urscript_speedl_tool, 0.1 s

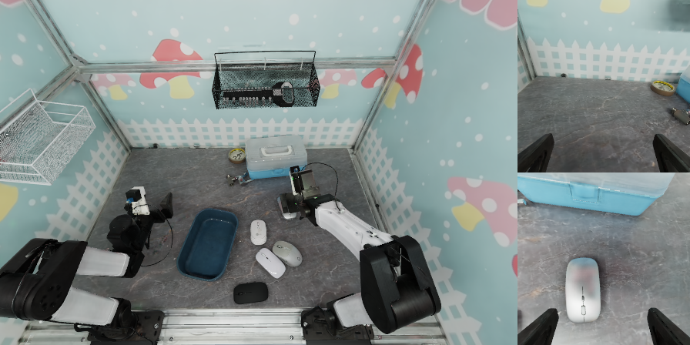R 141 686 431, -2 79 62, 98 -11 18, 85. L -364 657 418, 3 11 99, 100 -8 -3, 93. Camera 797, 0 78 63, 100 0 0

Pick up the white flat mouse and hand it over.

speedl(in_tool([0.010, -0.038, 0.022, 0.12, -0.27, -0.03]), a=5) # right
rq_move(25) # right
speedl(in_tool([0.000, 0.000, 0.000, 0.00, 0.00, 0.00]), a=5) # left
rq_move(0) # left
